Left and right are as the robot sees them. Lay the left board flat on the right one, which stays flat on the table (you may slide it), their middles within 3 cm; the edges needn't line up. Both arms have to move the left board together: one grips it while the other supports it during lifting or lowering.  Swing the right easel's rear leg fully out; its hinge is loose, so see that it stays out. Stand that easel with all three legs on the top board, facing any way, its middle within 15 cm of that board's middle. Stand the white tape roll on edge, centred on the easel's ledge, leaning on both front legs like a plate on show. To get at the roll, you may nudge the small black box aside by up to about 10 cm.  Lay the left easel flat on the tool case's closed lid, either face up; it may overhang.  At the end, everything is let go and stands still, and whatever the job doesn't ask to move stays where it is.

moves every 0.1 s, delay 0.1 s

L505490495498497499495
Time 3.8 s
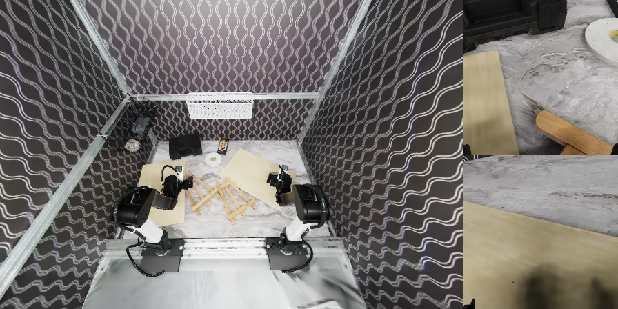C551 R573714383515547587597508479094 L425711382511544589599500487094

L510479490496495499495
L524476474491485496489
L536480461486477494491
L541496448479468493488
L533510441474461494492
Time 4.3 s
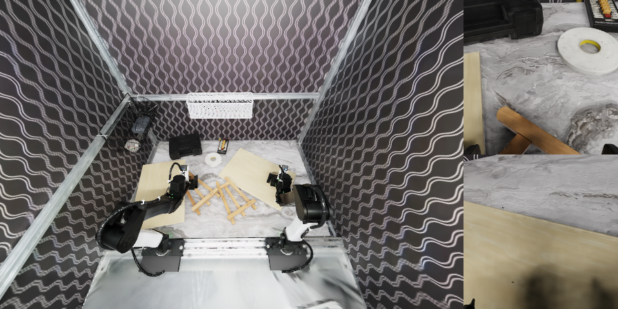C551 R573714383515547587597508479094 L443701373509550586600493494078

L523516436472455496488
L517516433473453499492
L514515431473452501488
L514511428474452502492
L513506430476455502493
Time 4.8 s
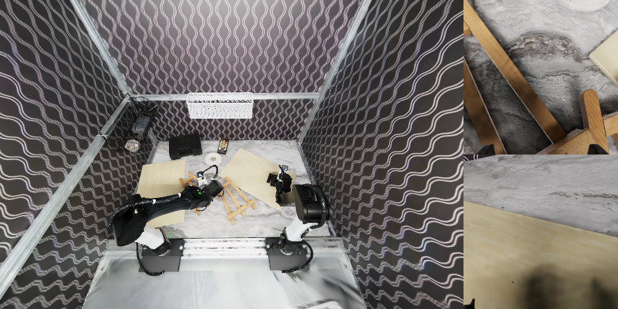C551 R573714383515547587597508479094 L466705352485576563592488536059

L511502432478458502500
L494501449484468504500
L480500467489478507500
L474500481493486508500
L479498489496492508500
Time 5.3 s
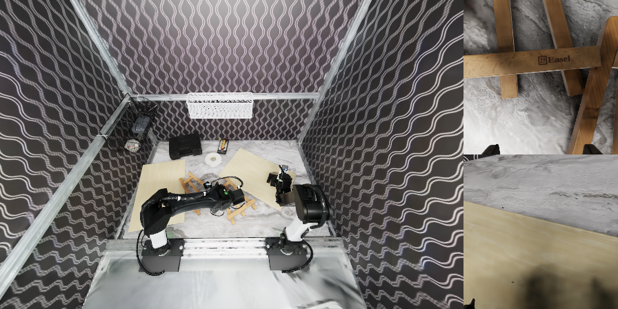C551 R573714383515547587597508479094 L474706337472586542576493564057

L484498493497495507500
L486498495498496506500
L489498496498498506500
L491499497498499505500
L494499499499500503500
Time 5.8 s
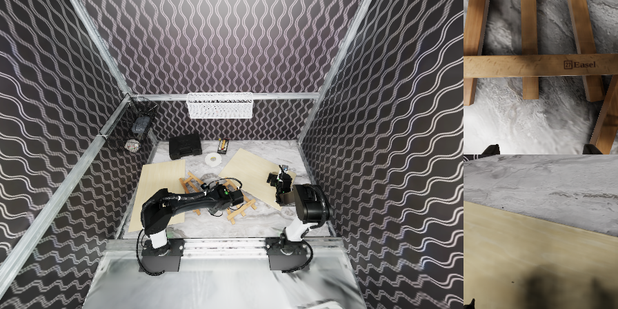C551 R573714383515547587597508479094 L471705335467586539573497568057

L496499500
hold
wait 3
L497508503500500501500
L494516505
L491532509
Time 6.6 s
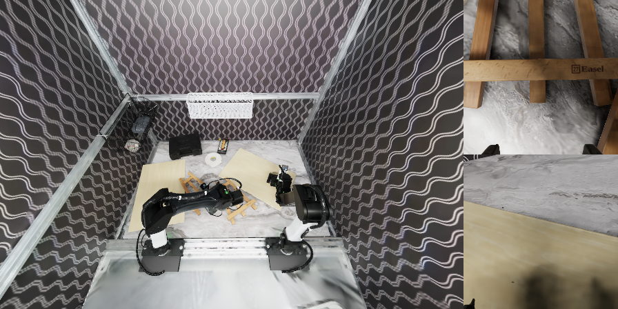C551 R573714383515547587597508479094 L469706335465586538573499569057

L491543512
L494547515
L498544517502502498500
L502535517503503497500
L503528516503503497500
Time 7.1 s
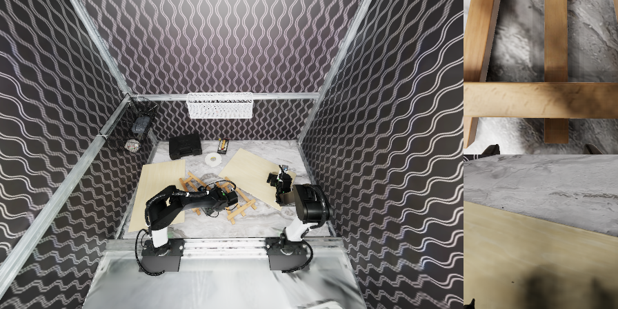C551 R573714383515547587597508479094 L463722338462586535571503570057

L503519513503503497500
L503513510503503498500
L503508507503502499500
L503506505502502500500
L501505504
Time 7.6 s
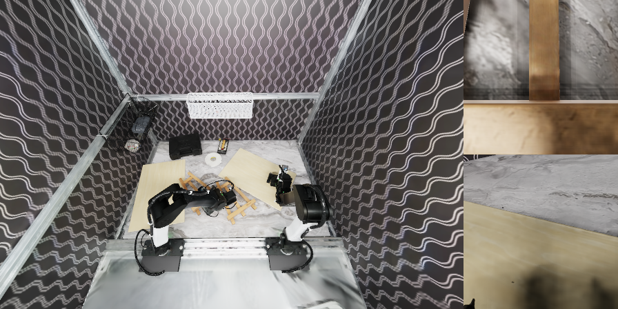C551 R573714383515547587597508479094 L463726341465586536572500570057

L501504504
L501503504
L500503504
L500503503
L500502502
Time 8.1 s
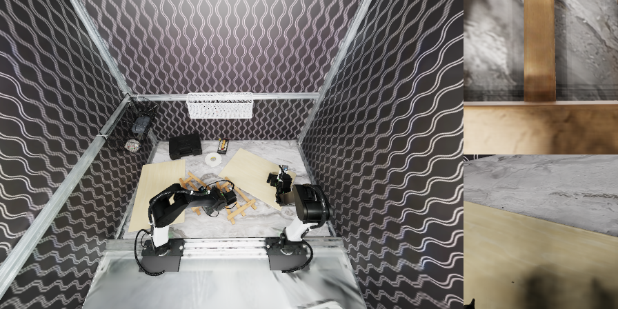C551 R573714383515547587597508479094 L463727341465586537573500569057

hold
hold
hold
hold
hold
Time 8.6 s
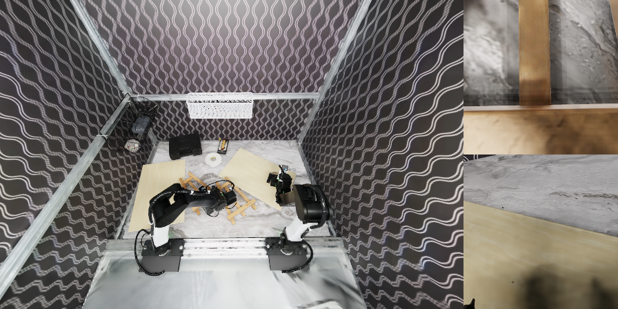C551 R573714383515547587597508479094 L463727342464585538573500568057

L500502499500500499460
L500502499500500499460
L501502499499500499462
L503502499499499498482
L503502499499499498483
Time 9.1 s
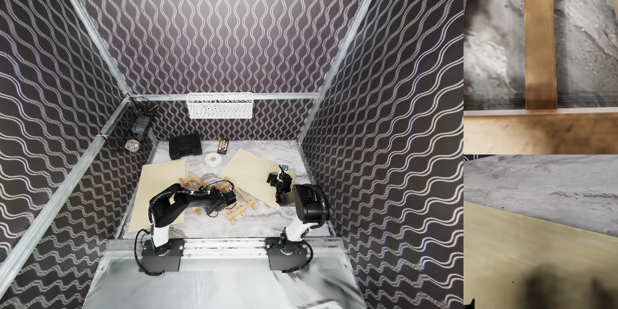C551 R573714383515547587597508479094 L462727342463584539573500568019

L503502499499500498483
L503502499
L503502499
L503502499
L503502499
L503502499
L503502499
R494500497497496498489 L501499499
R488500494494492497489 L499495499500499499490
R478498488489486494483 L497485498502499500490
R468495484486479492489 L494476498503500501490
R461496482483475490483 L491462501503500502490
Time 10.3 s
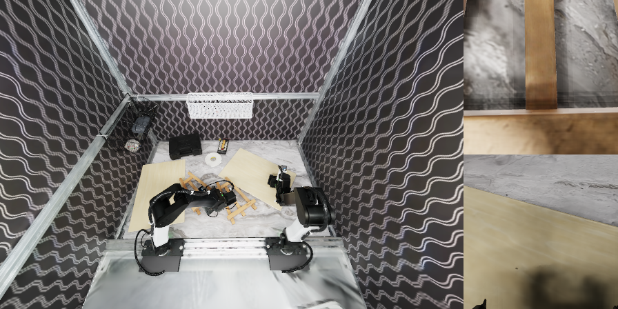C551 R568714380509553584599503487074 L462727342463584539573501568018

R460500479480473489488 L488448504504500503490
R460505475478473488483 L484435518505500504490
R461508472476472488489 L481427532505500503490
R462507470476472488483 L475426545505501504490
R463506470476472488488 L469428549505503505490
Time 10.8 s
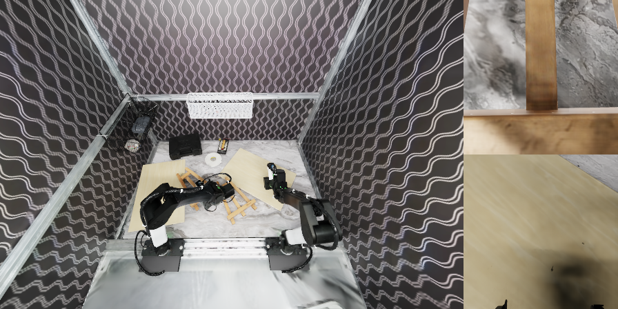C551 R553712375492571570598492520047 L459712349464585538571498571018

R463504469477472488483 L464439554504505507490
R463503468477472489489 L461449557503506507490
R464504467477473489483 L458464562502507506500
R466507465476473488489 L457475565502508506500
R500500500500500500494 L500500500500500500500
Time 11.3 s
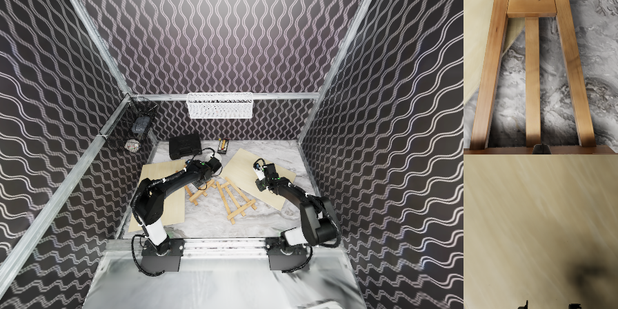C551 R537711367482586547584488553020 L443698372461583540570498571000

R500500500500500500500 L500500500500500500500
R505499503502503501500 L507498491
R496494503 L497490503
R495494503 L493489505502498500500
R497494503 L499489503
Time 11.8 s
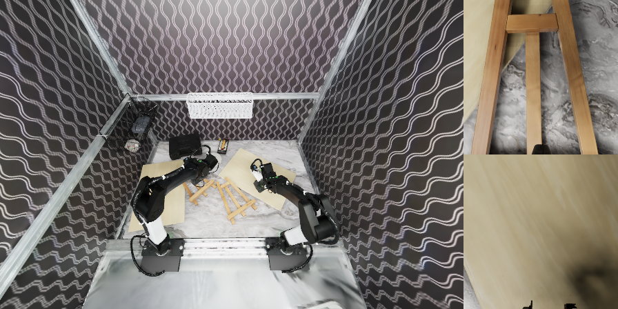C551 R538712367483587546584488553020 L443700372461584538570500572000

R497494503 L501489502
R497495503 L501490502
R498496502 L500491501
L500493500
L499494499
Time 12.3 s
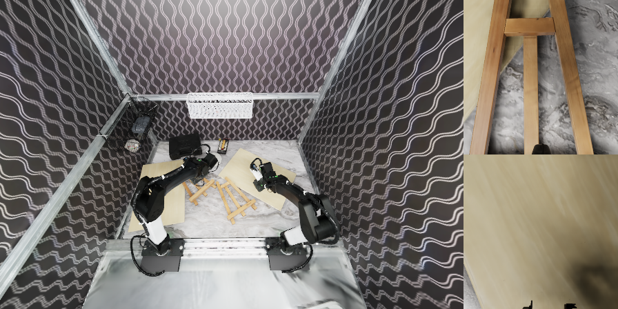C551 R537711368482586548584488554020 L443699373461584539570499571000

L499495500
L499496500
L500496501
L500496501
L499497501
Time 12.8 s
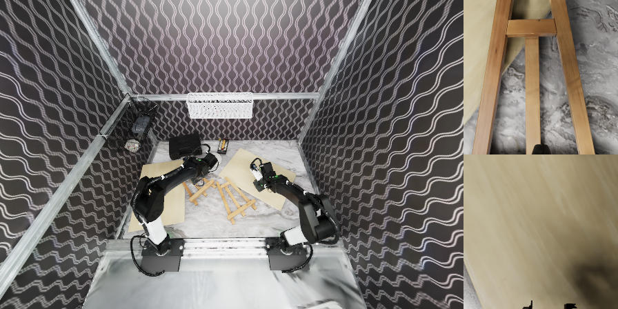C551 R537711367482586547584488553020 L443698372461584539570500571000

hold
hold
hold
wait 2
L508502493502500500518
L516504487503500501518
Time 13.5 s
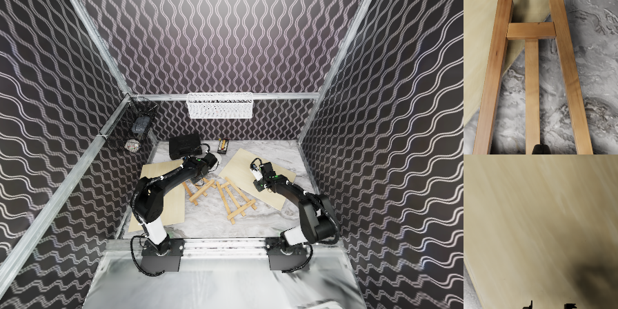C551 R537711367482586547584488553020 L443698373461583540570499571004

L527509473505499503531
L534515462506497505519
L534519454507495507528
L531522453507493508519
L522525458505492509512
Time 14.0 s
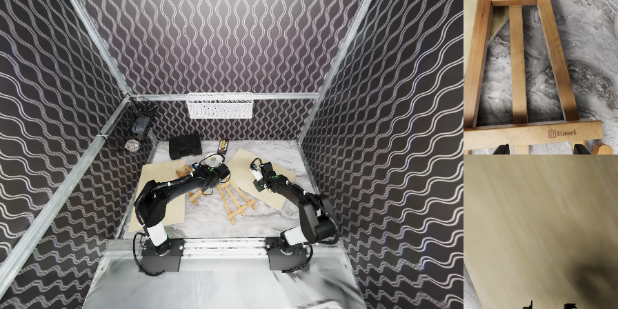C551 R537711367482586547584488553020 L460699360461578549573494568054

L515524464504491510500
L504516478504491507500
L497508490503493505500
L491505496501494504500
L491505498500496504500
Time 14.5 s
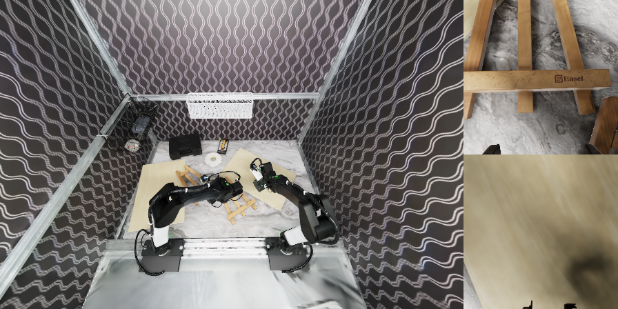C551 R537711367482586547584488553020 L466703351455573551571494570056

L493506498499497504500
L493507498499497504500
L494507498498498504500
L495506498498498503500
L497503499
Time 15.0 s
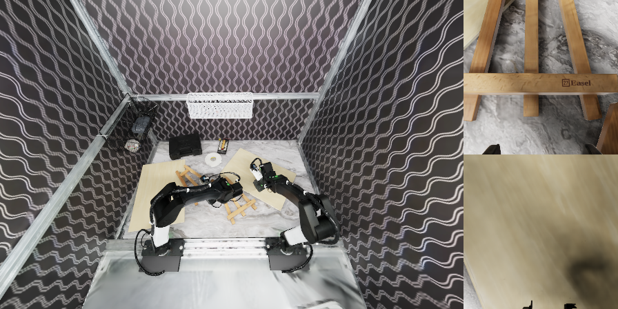C551 R537711367482586547584488553020 L465705350452572550569496572056

hold
hold
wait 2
L499509501
L498517502499501500500
L495533505498502500500
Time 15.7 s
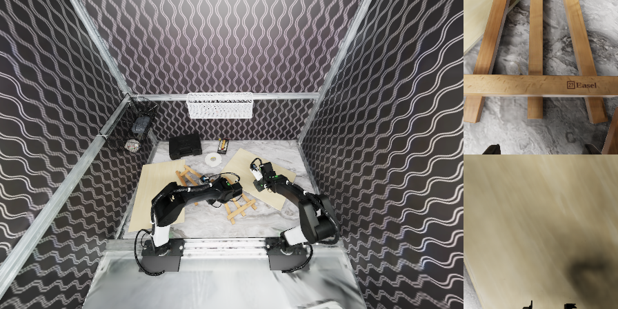C551 R537711367482586547584488553020 L464705351451572549568497573056

L493546506498503500500
L492550510498503499500
L495546513499504498500
L497536515500504496500
L498528515501504496500
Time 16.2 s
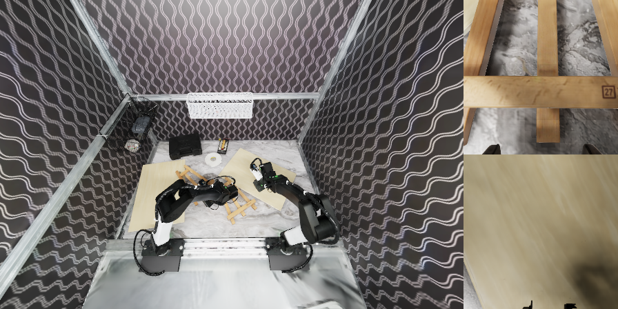C551 R537711367482586547584488553020 L458722353449572546568502573056

L500519512501503497496
L502514510501503498500
L503509506501503498460
L502506503501503499460
L500505501500503499466
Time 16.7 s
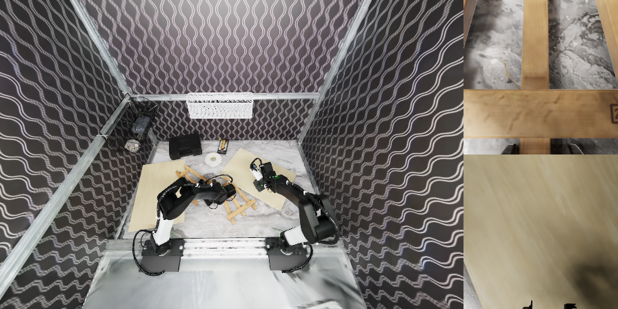C551 R537711367482586547584488553020 L457726356451573547569499572019

L500504501500502500482
L500504501500502500483
L500504501500502499483
L500504501
L501504500
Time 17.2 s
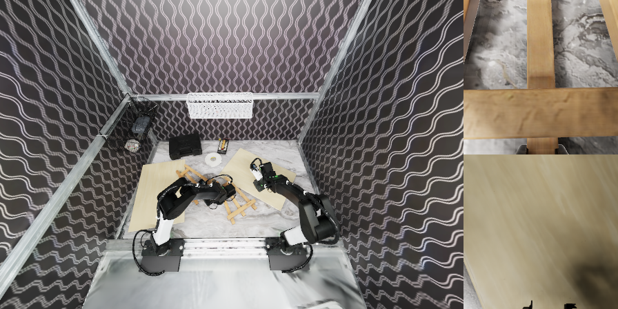C551 R537711367482586547584488553020 L457726357451572549570500571018

L501504499
L501504499
L501504499
L501504499
R496500497498497499495 L500499498500500499490
R491500494495494498495 L500494498
R483502488490488495492 L498484497502499500490
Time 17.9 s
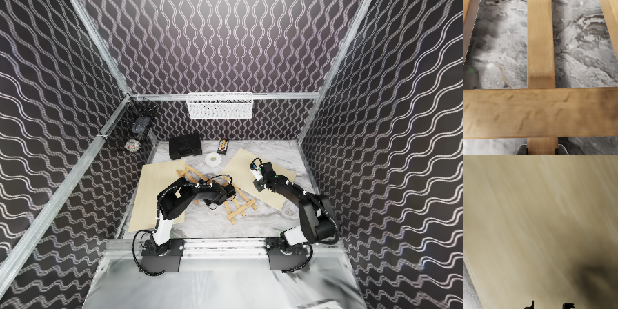C551 R536710368482587547583488554016 L457726357451572549571500571018

R477506482486484493495 L497474497503499501490
R476512475482481491494 L495463499503499502490
R477514470479479490500 L494453501504500503490
R478514468478479489500 L491443512505500503490
R478513468478479489500 L488436522506500503490
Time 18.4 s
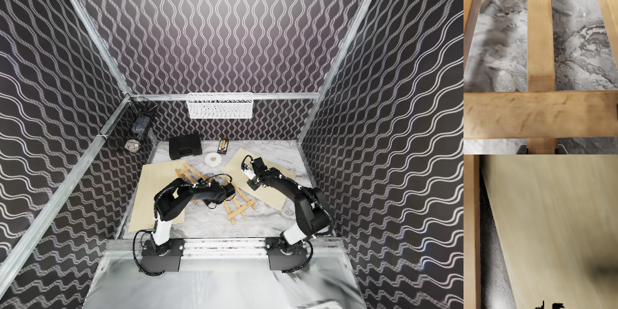C551 R526709365482593531569490571006 L456720357450572549570501571018

R485513470480482491500 L482432534505500503490
R492513472483486493500 L477430539505501504490
R500511477487491495500 L473437545505502505490
R502510482490494496500 L471444548504504505490
R501509486492496498500 L467456554504504506490
